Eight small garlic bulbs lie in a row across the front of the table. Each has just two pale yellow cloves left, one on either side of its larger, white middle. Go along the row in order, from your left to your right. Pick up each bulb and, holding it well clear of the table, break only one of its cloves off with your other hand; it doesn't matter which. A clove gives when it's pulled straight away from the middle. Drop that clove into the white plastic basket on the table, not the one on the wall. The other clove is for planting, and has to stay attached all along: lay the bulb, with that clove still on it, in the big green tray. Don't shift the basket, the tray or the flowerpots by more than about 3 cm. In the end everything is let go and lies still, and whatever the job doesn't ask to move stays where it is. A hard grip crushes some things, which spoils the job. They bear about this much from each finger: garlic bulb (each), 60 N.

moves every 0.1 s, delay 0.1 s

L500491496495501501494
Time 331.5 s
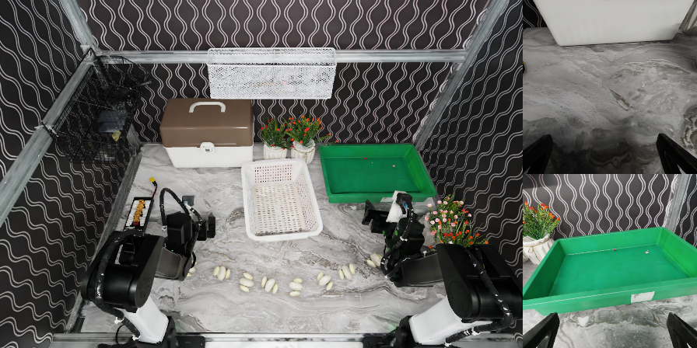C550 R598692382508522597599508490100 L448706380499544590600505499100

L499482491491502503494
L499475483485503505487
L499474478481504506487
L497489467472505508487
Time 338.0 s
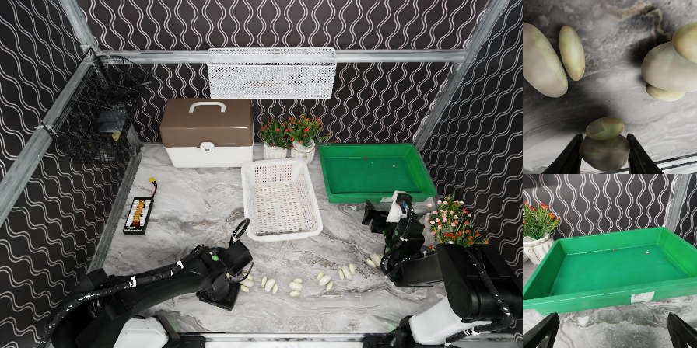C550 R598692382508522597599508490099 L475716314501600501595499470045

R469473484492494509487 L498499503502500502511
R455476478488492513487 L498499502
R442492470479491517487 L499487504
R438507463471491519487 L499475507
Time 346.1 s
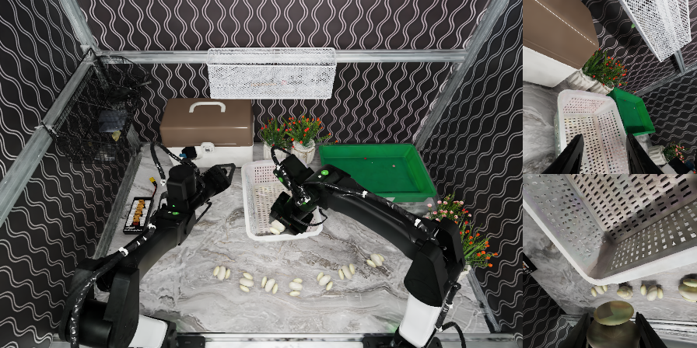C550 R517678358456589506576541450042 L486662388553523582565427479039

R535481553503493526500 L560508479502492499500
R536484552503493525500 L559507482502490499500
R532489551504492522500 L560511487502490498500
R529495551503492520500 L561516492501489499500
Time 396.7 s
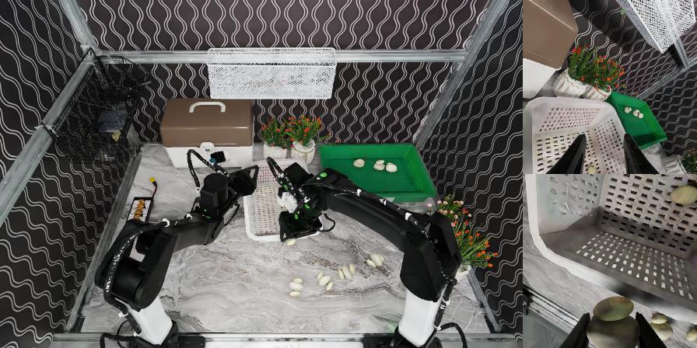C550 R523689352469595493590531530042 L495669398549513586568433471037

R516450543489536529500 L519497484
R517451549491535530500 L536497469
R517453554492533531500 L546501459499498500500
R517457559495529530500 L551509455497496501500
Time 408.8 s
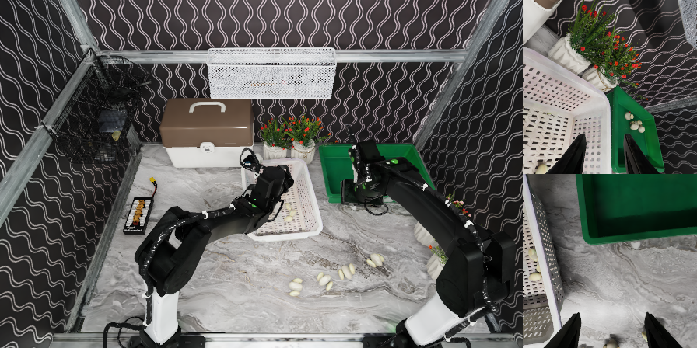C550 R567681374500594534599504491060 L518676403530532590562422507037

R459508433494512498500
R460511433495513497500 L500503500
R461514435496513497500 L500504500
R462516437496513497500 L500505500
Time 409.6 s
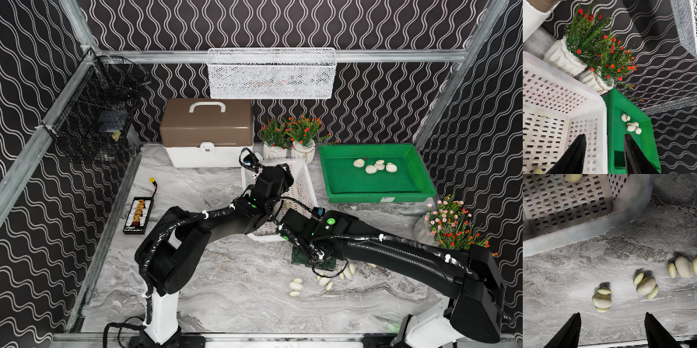C550 R533690332502597525598503483060 L518675403530530590561421506037

R482544473500510497500 L501504500
R489541487502508498500 L501504500
R497526497503506499500 L501503500
R499512502503504499500 L501503500
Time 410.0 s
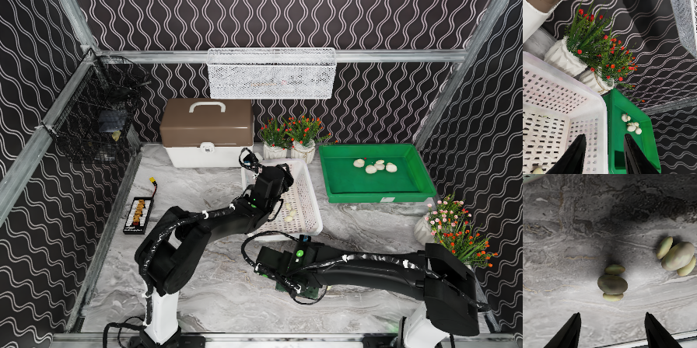C550 R526703321506597522597499476060 L518675403530530590561421506037

R500503503503502499500 L501503500
R503502502502501498500 L501503500
R505502501502501497500 L501503500
R506502501502500496500 L500503500
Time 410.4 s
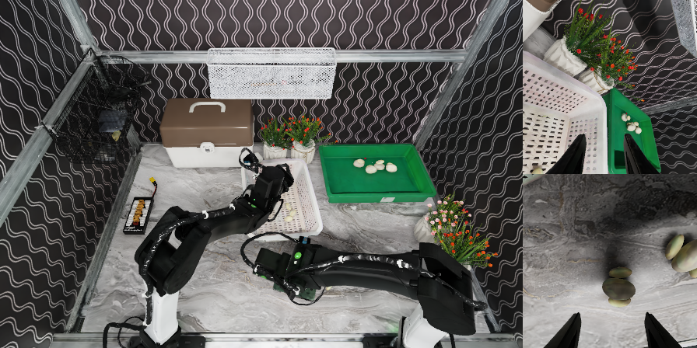C550 R525705322504597523596502474060 L519675403530530590561421506037

R506502500501500496500 L500503500
R506502499501500496500 L501503500
R505502499500500497500
R504501498
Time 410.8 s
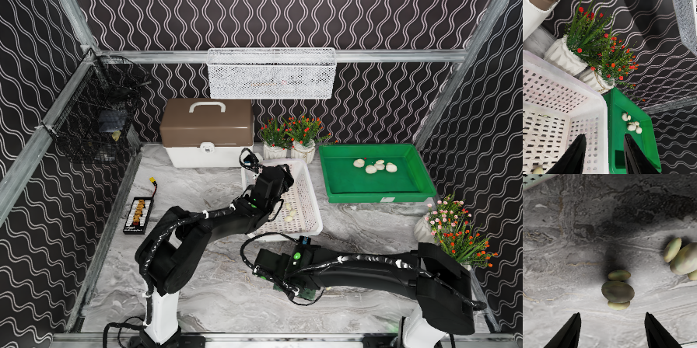C550 R525705322506597525596501473060 L519676403530531590561421506037

R503501499
R503501499
hold
hold
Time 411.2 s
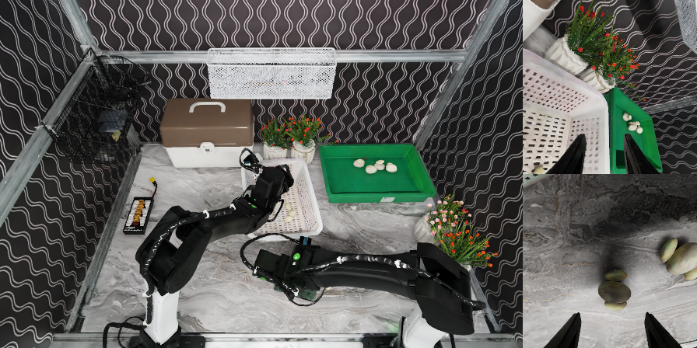C550 R526705322507597524596499473060 L519676403530531590562421506037

hold
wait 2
R501511503500501500500
R502522506500502500500
R501529508
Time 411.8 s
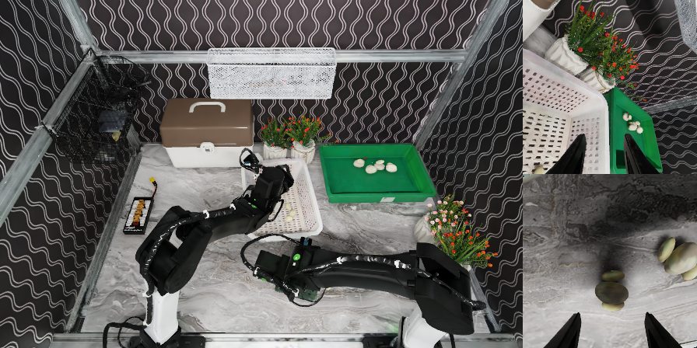C550 R527707322509597524596498473060 L519676403530531590562421506037

R497529511501502502500
R493521512501501504500
R492515510502501505500
R493508508501500504500
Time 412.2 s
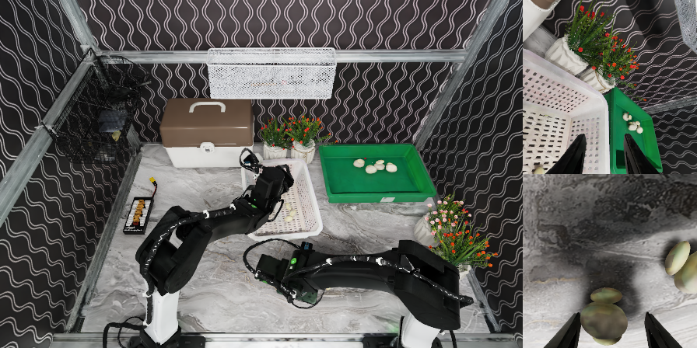C550 R529716323511597523595496470060 L519676403530531590562421506037

R492503506501499504500
R493500505501499503500
R494500504501499503500
R495500504501499502494
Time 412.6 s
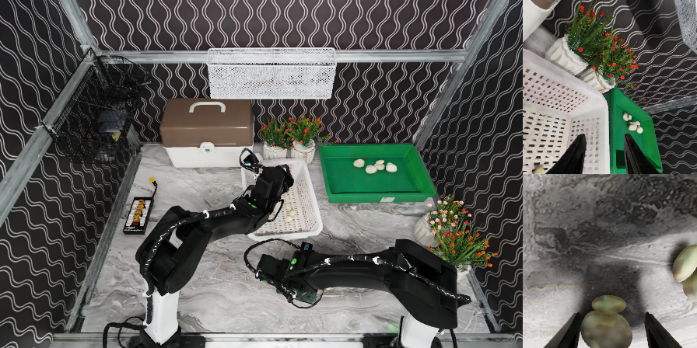C550 R529717324510597523595497470060 L519676403530531590562421506037

R495500504501499502494
R496500503500499502487
R497500503500499501487
R499487503500500501487
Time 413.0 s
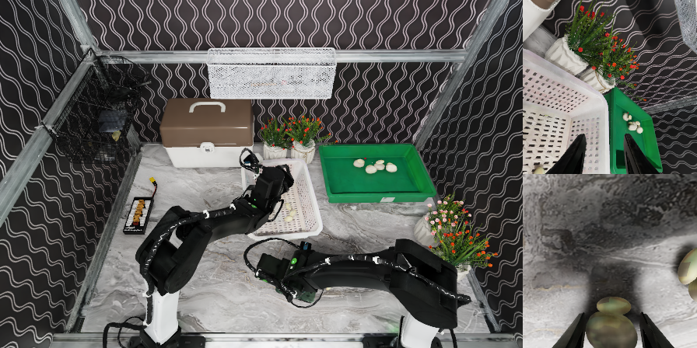C550 R528717325508597524596499471044 L519676403530531590562421506037

R499474503500500501487
R501452512499501507491
R503433521498503514493
R507423534496504522494
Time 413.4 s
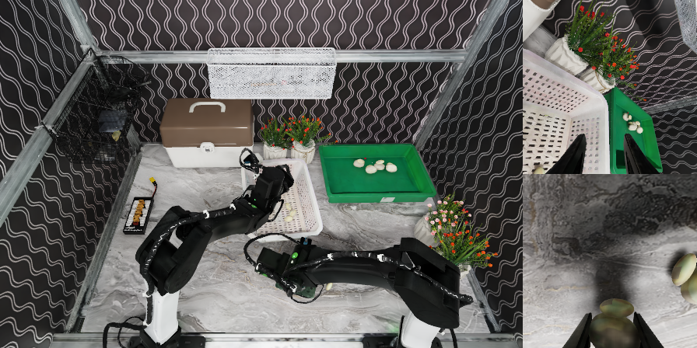C550 R528712327507597524595501470039 L519676403530531590562421506037

R509424540494504526494
R510435544492502529504
R509444545491500531500
R506450549492499535500
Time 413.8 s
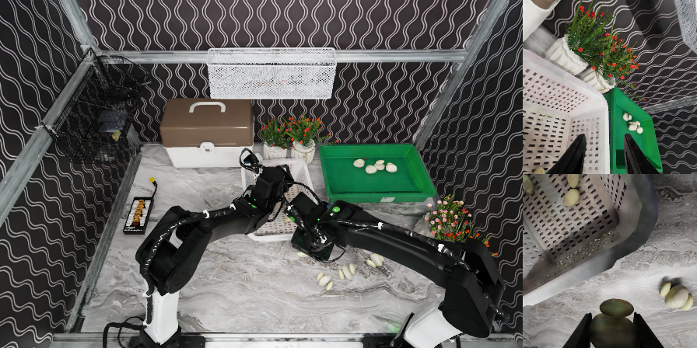C550 R533690345485596521588523458039 L519676403530531590562421506037

R501450552493498538500
R498455557494498539500
R496462561495497539500
R495472558495496535500 L505494489499500499500
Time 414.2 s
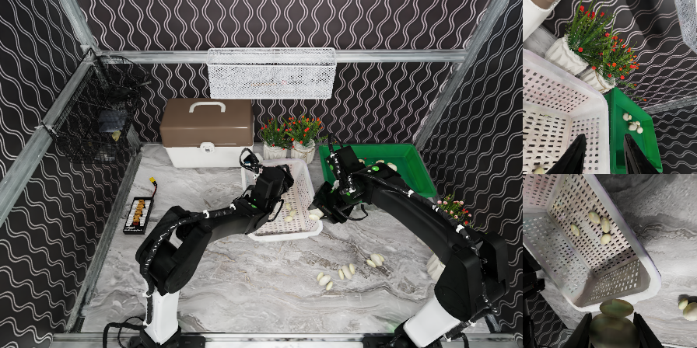C550 R541678370453587517570548447039 L519676403530531590562421506037

R495475556497496532500 L511489477498500498500
R493480546499495526500 L520481457495498496500
R492484536500495522500 L529470440494498493500
R490485517501495516500 L531466435493496491500
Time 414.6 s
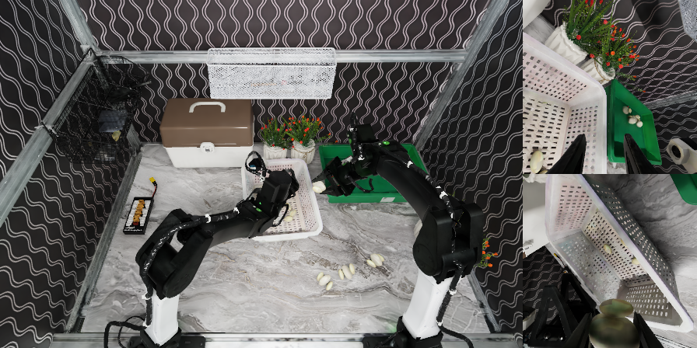C550 R544678389435575515556560443039 L527674393533534588561421508037

R489484505502495511500 L528469439492494491500
R489482499503496508500 L521482464493492494500
R490482499503496507500 L516491484494492496500
R490482499503497507500 L505497497496493497500
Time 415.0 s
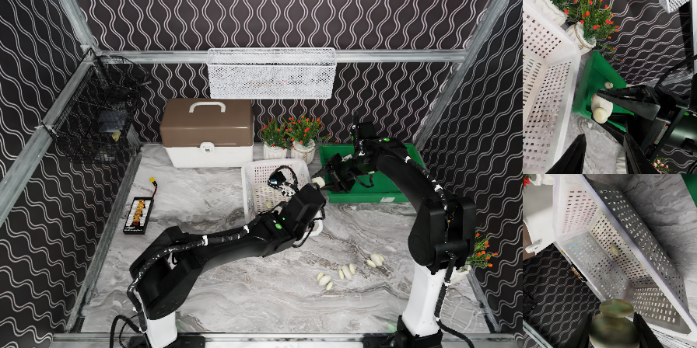C550 R543678390432572513554562442039 L540665376536536586555417511037

R491483499503497506500 L497505504497493499500
R493485500503497505500 L494511502497495501500
R495488501503498504500 L495508501498496501500
R497492500 L496505501498497500500
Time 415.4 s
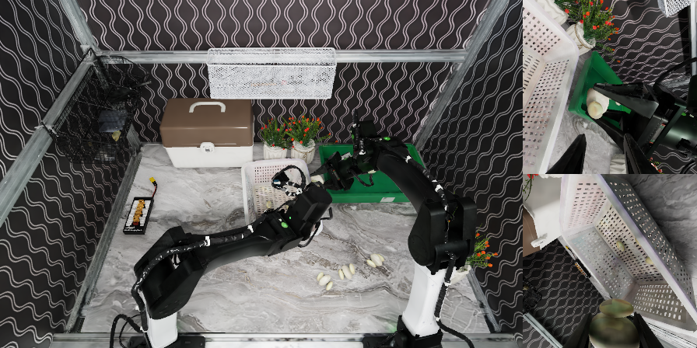C550 R542675390429569513552565444039 L540665377533536587554417514037

R499497499 L497504501
R500498500 L498503501
hold
hold
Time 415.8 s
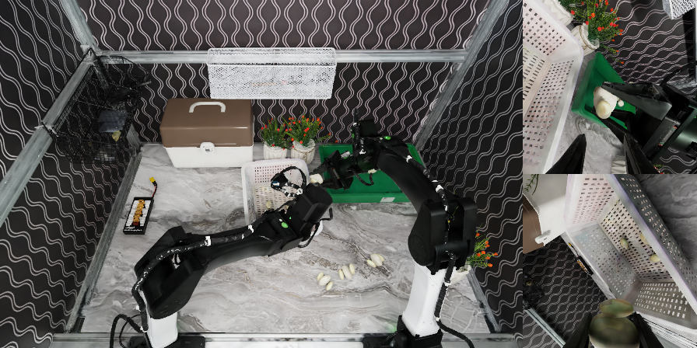C550 R541674390427568513551566445039 L539666377531538587554417517037

L500498501
L501498500
hold
hold
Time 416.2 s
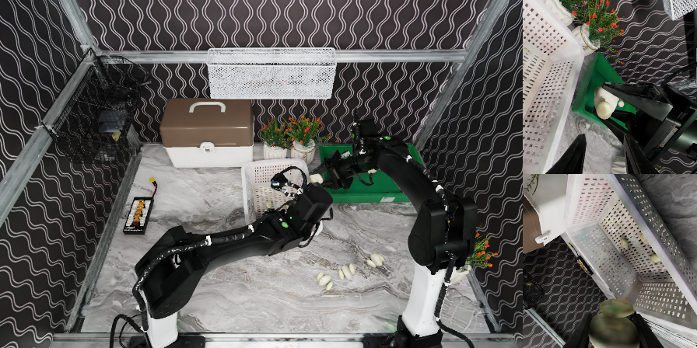C550 R541674390427567513551566445039 L539666377531538587554417517037

hold
L502503509
L503507517
L505509522
L506509523
L508503517
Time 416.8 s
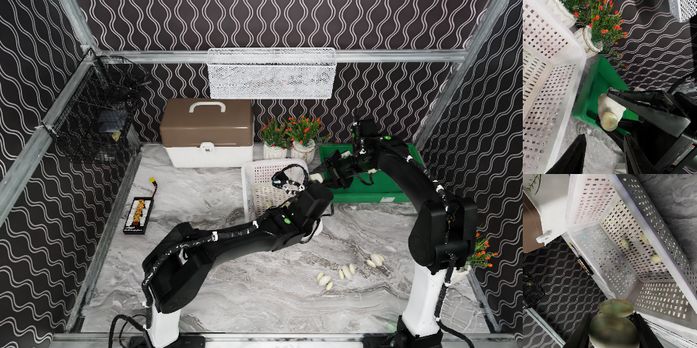C550 R541674390427567513551566446039 L540670383528539588554418520037

L509499512502504499500
L507496506502504499500
L505496504502503499500
L504496503501503499500
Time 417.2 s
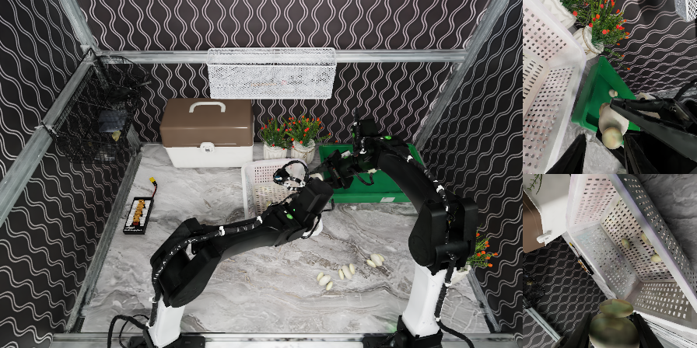C550 R541674390427567513551566446039 L541671385528539588554418519037

L504497502501503499500
L504497502501503499500
L503498502501503500500
L502498502501502500494
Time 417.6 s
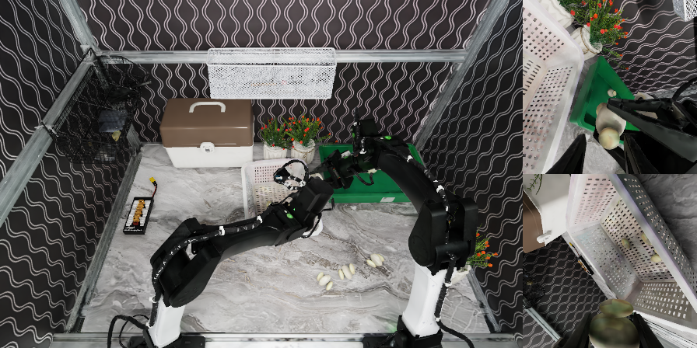C550 R541674390427567513551566446039 L541670386529539587554418518037

L502499501501502500494
L501499500501501500487
L501500500500501500487
L500501499500500500487
